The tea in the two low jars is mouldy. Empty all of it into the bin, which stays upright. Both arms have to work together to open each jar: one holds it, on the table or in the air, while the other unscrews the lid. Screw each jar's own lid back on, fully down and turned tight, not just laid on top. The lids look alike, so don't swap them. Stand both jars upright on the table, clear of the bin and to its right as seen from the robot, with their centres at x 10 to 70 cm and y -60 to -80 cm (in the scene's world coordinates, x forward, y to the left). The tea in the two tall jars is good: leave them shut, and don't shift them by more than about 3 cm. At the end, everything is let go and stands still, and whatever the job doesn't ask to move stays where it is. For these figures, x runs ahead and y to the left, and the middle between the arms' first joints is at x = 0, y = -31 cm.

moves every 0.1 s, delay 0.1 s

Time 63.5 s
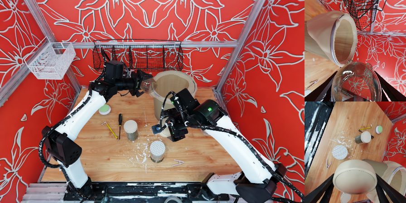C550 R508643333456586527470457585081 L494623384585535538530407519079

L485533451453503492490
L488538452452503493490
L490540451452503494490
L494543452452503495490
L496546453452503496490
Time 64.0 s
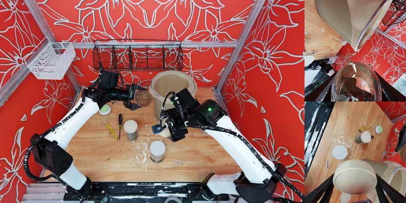C550 R508643333456586527470457585081 L490633368589542518523424561079

R490499505 L499550453452504498490
R480497510 L502552452452504499490
R466495516 L503547454456504500490
R456491518 L503542456460504500490
R458491516503499503490 L503529461467504500490
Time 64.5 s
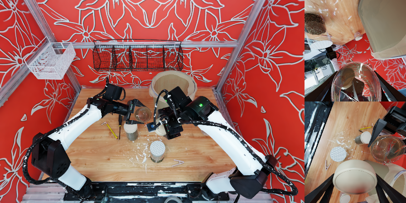C550 R503645336458588524468461586081 L489652355589545497523460589079

R463494514504499503490 L502522467472504499490
R471497511505498502490 L500511476479503499490
R473498510505497502490 L499507481483503499490
R480495507505497502490 L499504484486503499490
R487492506505498503490 L499504485486503499490
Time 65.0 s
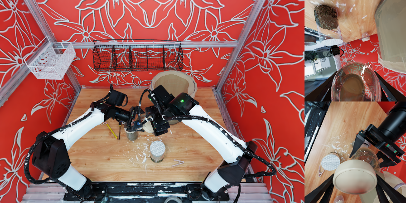C550 R491648340459588524466461585081 L490657349589544489524475594079

R492489503504499503490 L499505485487502499490
R493489502504499503490 L499504485487502499490
R494490501503499503490 L499504487488502500490
R494490501503499503490 L499504490491502500490
R494491501503499503490 L499503493494501501490
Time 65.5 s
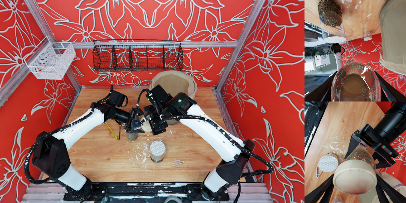C550 R489647341458587525466459584081 L490658346589542484525482595079

R496494500 L500503497496501501490
R498498500 L500504499
L500503501
L501502502
L501501502
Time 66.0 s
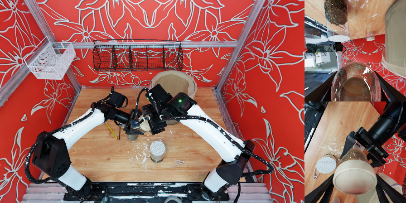C550 R488645342456586527466456583081 L489658345589542481526487596079

L501500503
L501499502
L501498502
L500497502
L500498502
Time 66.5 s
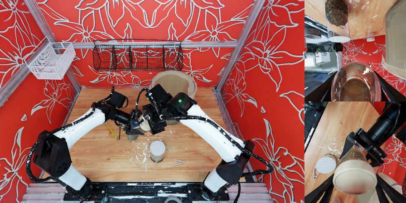C550 R488645342456586527466456583081 L489659345589542481526488596079

hold
hold
hold
R499504500497504501490
R496507502495508502490
R494510503493512504490
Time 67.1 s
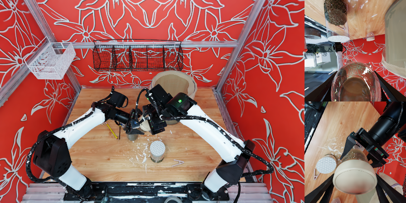C550 R488646342456586527467457584081 L489658345589542481527487595079

R492512505491515505490
R492513505490517505490
R491511505490518506490
R491513505489519506490
R491515505489520505490
